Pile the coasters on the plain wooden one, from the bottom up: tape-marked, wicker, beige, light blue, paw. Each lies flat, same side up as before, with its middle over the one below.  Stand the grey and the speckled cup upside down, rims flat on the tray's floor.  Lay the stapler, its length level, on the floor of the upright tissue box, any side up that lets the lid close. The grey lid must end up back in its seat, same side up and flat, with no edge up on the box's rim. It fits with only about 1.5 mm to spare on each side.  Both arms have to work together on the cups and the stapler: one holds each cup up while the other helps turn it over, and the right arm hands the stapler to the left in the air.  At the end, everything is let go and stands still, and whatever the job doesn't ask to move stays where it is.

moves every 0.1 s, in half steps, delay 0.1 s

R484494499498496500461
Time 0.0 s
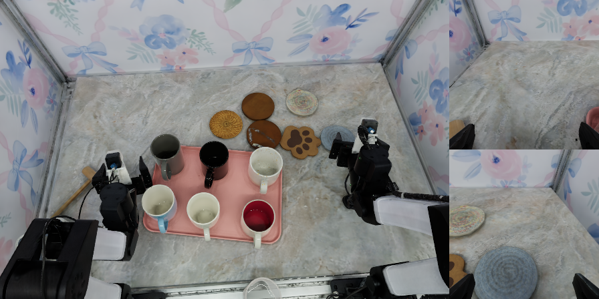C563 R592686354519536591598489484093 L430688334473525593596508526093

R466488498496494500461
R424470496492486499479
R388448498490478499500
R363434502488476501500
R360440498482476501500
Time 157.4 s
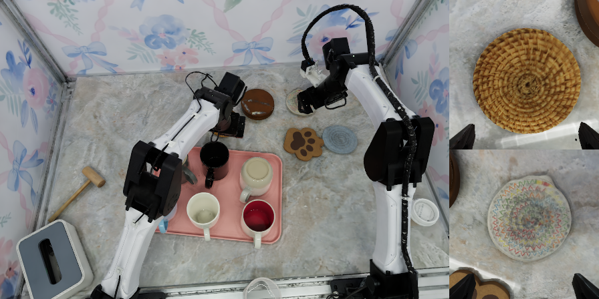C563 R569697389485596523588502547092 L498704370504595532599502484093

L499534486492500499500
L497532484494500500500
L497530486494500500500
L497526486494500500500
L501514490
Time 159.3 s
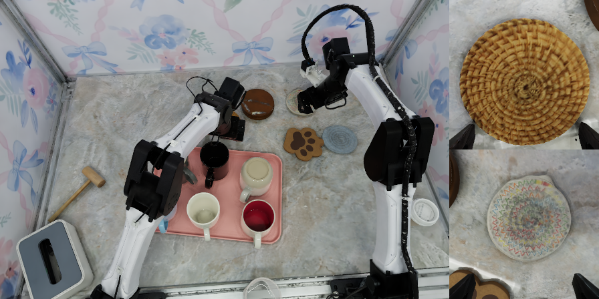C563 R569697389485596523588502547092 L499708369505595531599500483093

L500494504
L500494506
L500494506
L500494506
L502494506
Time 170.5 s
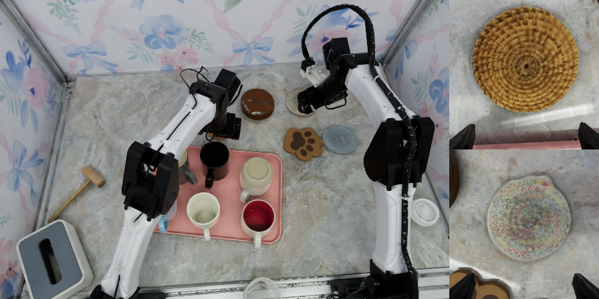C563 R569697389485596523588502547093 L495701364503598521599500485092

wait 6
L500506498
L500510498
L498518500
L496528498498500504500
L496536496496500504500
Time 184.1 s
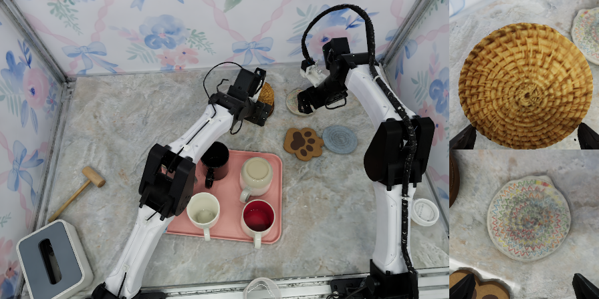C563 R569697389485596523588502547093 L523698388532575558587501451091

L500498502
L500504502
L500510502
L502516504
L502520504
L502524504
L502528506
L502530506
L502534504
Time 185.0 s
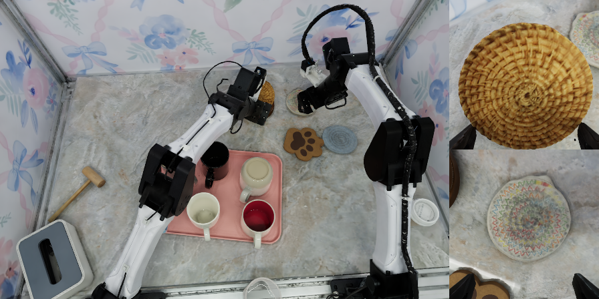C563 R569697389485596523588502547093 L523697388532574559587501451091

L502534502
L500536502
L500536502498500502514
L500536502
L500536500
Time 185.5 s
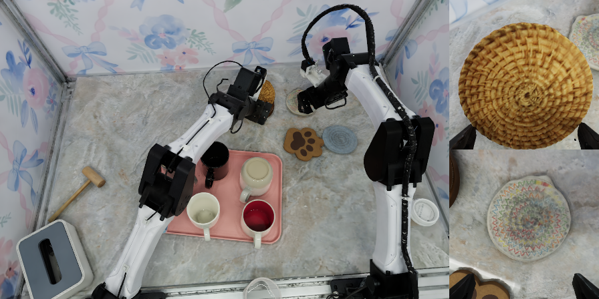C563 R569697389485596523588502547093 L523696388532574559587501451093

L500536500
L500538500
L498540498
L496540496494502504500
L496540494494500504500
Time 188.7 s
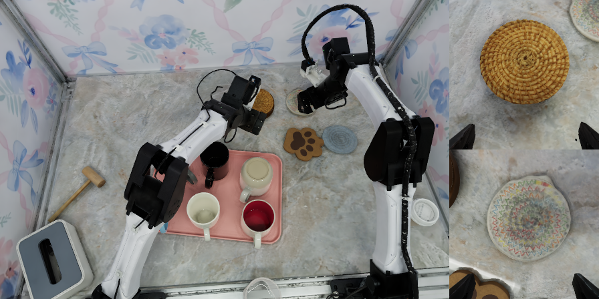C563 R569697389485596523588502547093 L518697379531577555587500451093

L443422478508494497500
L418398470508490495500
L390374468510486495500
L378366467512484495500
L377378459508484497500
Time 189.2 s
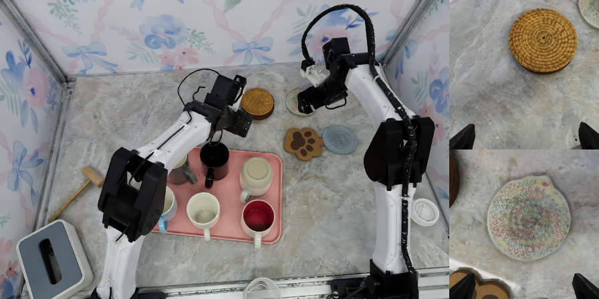C563 R569697389485596523588502547093 L502684372527577558591500458093

L380398447504486498500
L382412441500486500500
L378418437498488502500
L382418437498488502500
L384422437496490502500
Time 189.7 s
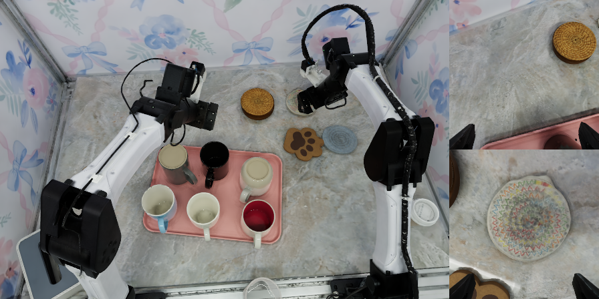C563 R569697389485596523588502547093 L480667364521575562595500468093

L412442445496494502500
L437464453494498502500
L472486466494502502500
L490498475494504502500
L497498482
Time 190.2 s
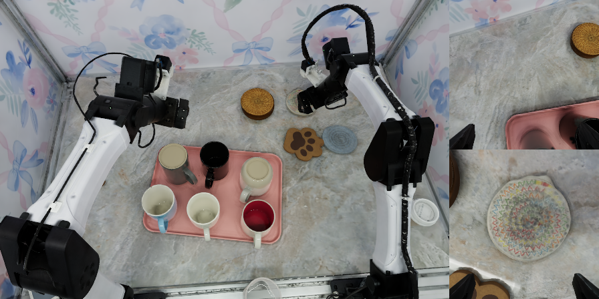C563 R569697389485596523588502547093 L465657358516577562597500474093

L497492488
L497490490
L499490492
L497488492
L496490494
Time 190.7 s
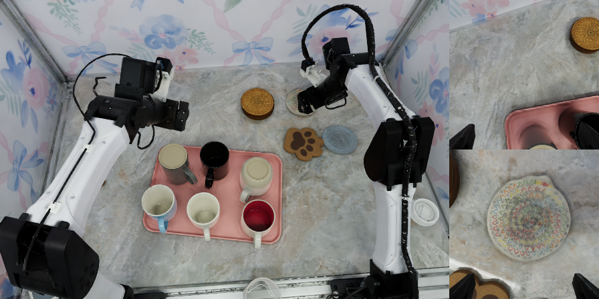C563 R569697389485596523588502547093 L465657357517577561596500473093

L496496496
L498504498
L500508500
L500506500
hold
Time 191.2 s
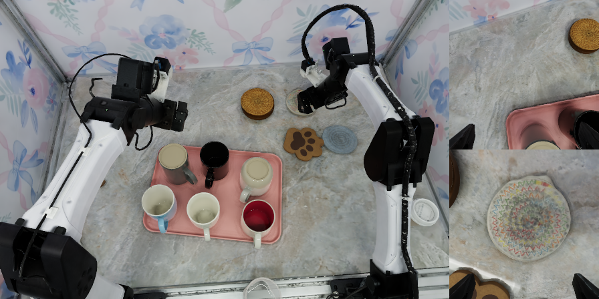C563 R569697389485596523588502547093 L465656356517577562596500473093

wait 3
R502504500
R502508500498500498500
R504522502494500496500
R506534502490500495500
R510546505488502493500
R510564499484502493500
R509568491484502493500
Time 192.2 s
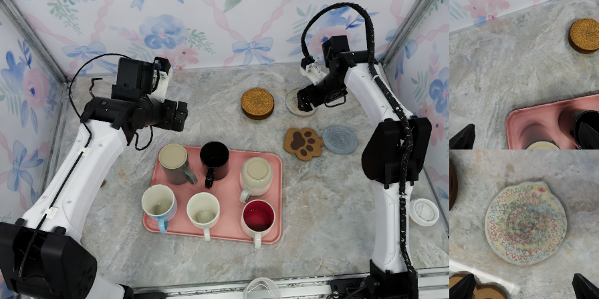C563 R569697390486596523588502547093 L465656356517577562596500473093

R509562491486500495500
R507548492492500495500
R506542494492500495500
R506542494492500495500
R504540494494500498500
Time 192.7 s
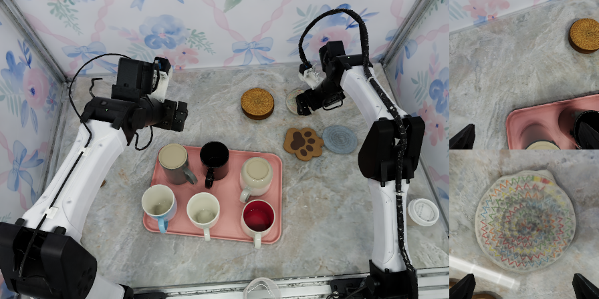C563 R569702390488597520589502546093 L465656356517577562596500473093

R504542494494500498500
R504544494492500497500
R504542494494500498500
R504542496494500498500
R504546496494500498500
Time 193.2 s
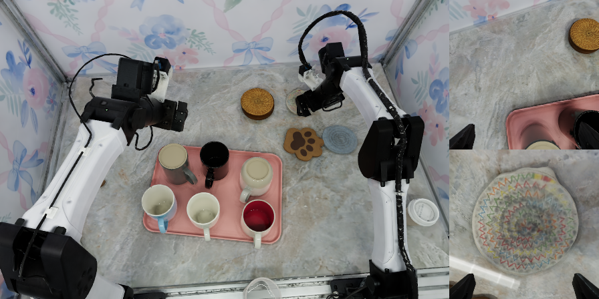C563 R569704390488597520589502546093 L465656356517577562596500473093

R504546494494500498500
R504546494492500497500
R505546492492500497500
R504540494494500498500
R504538494494500498500
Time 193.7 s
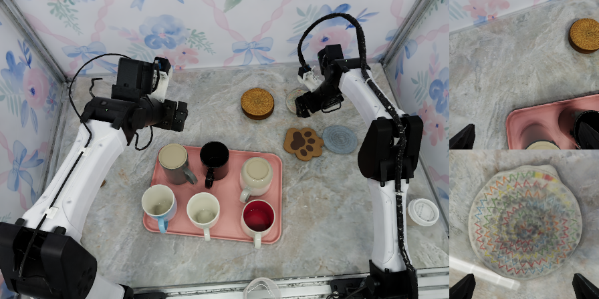C563 R569705390488597520589502546093 L465656356517577562596500473093

R505538492492500497500
R505534492492500497500
R504532494494500498500
R504522496
R502506498
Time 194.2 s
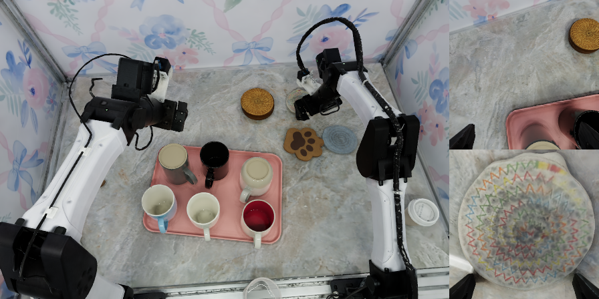C563 R570709389488598517589502546093 L465656356517577562596500473093

R502504498
R502504498
R502504498
R502504498
R502504498
hold
R502502498
R502500500
R502498500
R502498504
R502496506
R499496508502500500500
R497496510
R497496510
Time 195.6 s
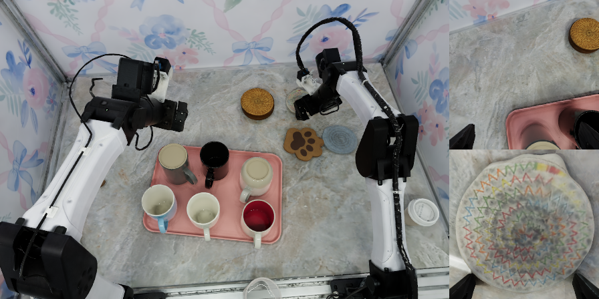C563 R570709390489598517589502546093 L465656356517577562596500473093

R497496512
R497496512
R497496508
R498496504
R498496504
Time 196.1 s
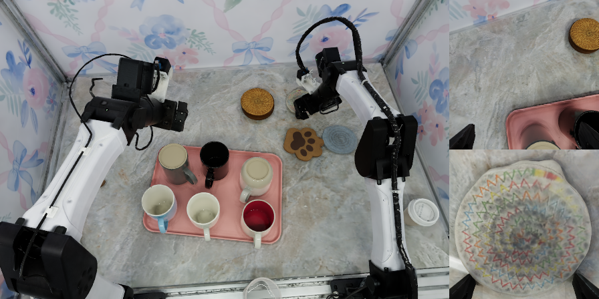C563 R570709391489598518589502546093 L465656356517577562596500473093

R498498504
R498496504
R498498502
hold
hold
R498498502
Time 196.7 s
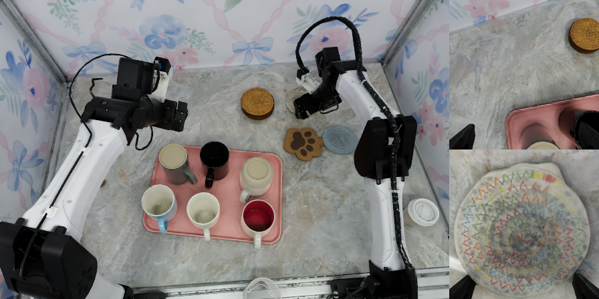C563 R570709391489598518589502546093 L465656356517577562596500473093

hold
R498498504
R498498502502500502500
R498498506
R498498506
R493498510504500502500
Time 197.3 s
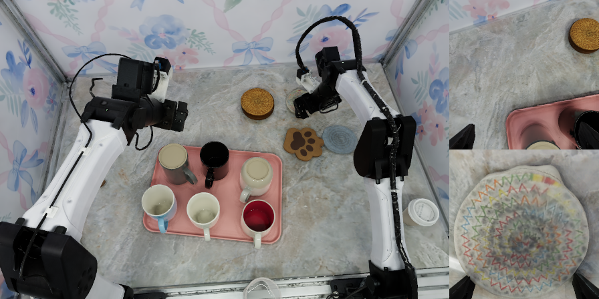C563 R570709392489598518589502546093 L465656356517577562596500473093

R493498514
R491498513506500504500
R493498516506500504500
R493498512
R491498509
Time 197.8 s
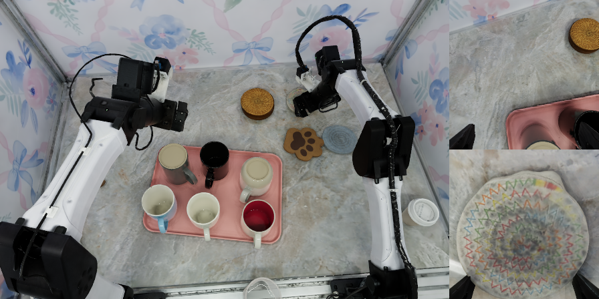C563 R569709393488597520589501546093 L465656356517577562596500473093

R491498509
R494498506
R494500504
R496500504
R496500504
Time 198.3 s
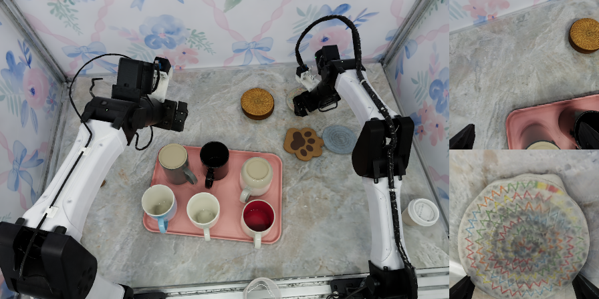C563 R569709394488597521589501546093 L465656356517577562596500473093

R496500504
R494500504
R496500502
hold
hold
hold
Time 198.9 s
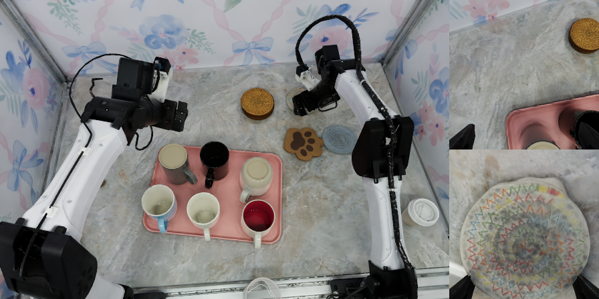C563 R569709395487597522589502546093 L465656356517577562596500473093

R500500498500500500495
R500500498500500500495
R500500498498500500495
R500500496498500500495
R500500496498500500495
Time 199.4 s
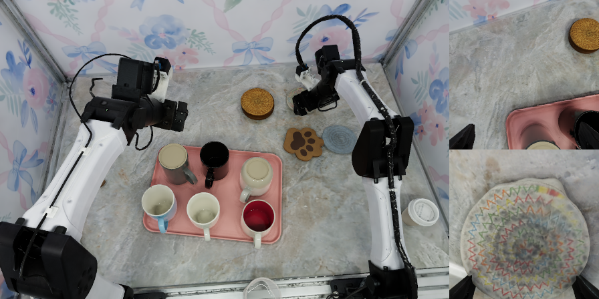C563 R568709395487597522589502546091 L465656356517577562596500473093

R500500496498500500508
hold
hold
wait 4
R500496496498500500490
R502492496
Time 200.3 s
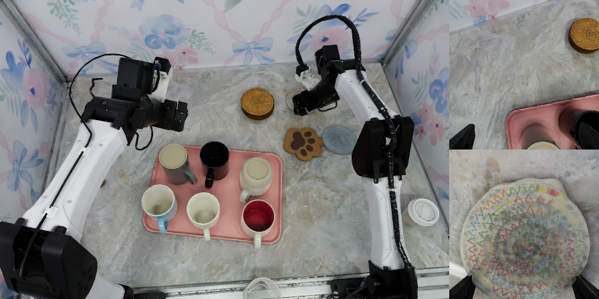C563 R568709395487597522589502546091 L465656356517577562596500473093

R504484494
R504474496
R506460498504500500490
R506446500508500501490
R506430506512502503490
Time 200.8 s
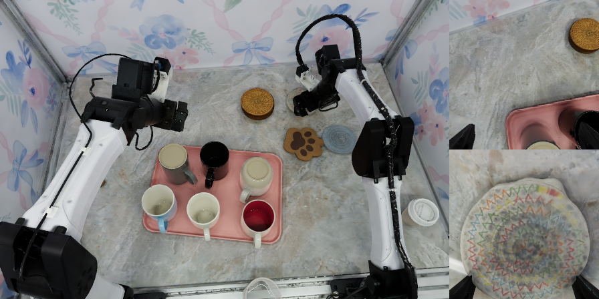C563 R568709393487597519589503546091 L465656356517577562596500473093

R508412507516502505490
R507394513520502505490
R509384519524502506490
R508392523524502506490
R507406521522502506490
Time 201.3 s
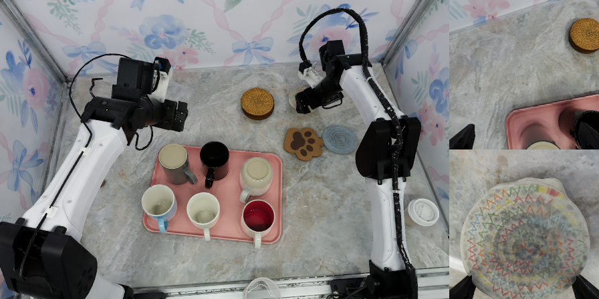C563 R569702392485597520589504546091 L465656356517577562596500473093

R505420520520502503490
R505426520520502503490
R495428520520502503490
R487426519522502504490
R465424513524502504490
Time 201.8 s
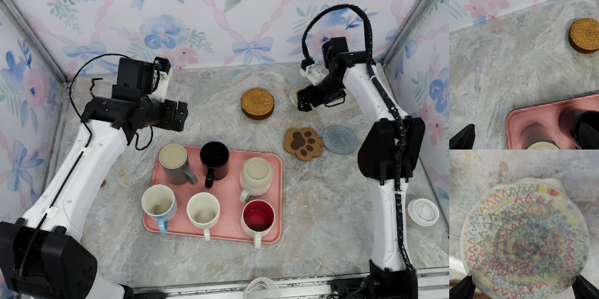C563 R569700392484596521589505545091 L465656356517577562596500473093

R445426508524502504490
R425426505526500506490
R415426508528500504490
R417428508530502504490
R421428512532506504490
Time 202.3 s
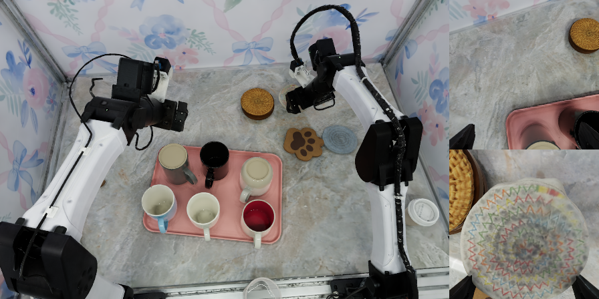C563 R556697388482596523589506546091 L465656356517577562596500473093

R415434508532508504490
R407436509532508504490
R403442509530508506490
R403444511530508506490
R426454521526508504490
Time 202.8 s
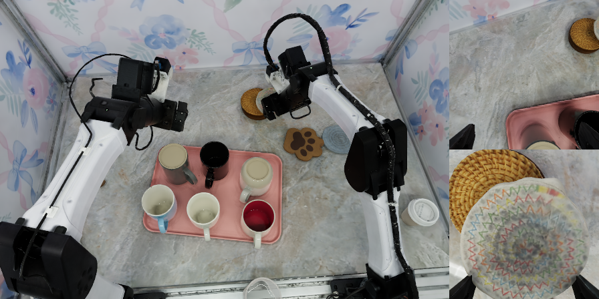C563 R537697383481594528589504546091 L465656356517577562596500473093

R449462532522508504490
R475472542520508501490
R488486549516508501490
R499504540510506499490
R500510534510504499490
